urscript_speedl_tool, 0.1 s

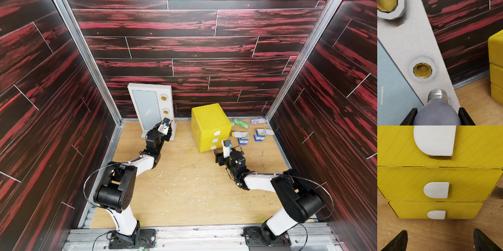R 194 765 482, -25 35 90, 96 -1 27, 68. L -126 657 586, 18 8 98, 93 32 -20, 42. Camera 882, 1 75 66, 100 -1 0

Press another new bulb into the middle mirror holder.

speedl(in_tool([0.016, 0.001, 0.026, 0.00, 0.03, 0.00]), a=5) # right
rq_move(57) # right
speedl(in_tool([-0.002, -0.001, 0.030, 0.04, 0.02, 0.03]), a=5) # left
rq_move(154) # left
